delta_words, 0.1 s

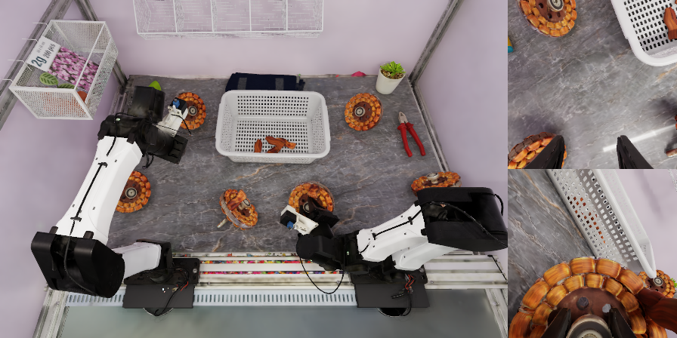R 138 798 357, -22 29 93, 53 -77 36, 31. L -222 664 464, 8 89 46, 92 11 -37, 44. Camera 872, -1 86 51, 100 2 0

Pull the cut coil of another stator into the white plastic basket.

R left 5 up 30 away 10 tipaway 1 cw 1 tipleft 2 close 31 L right 31 up 14 away 15 tipnear 4 cw 5 tipright 8 close 1
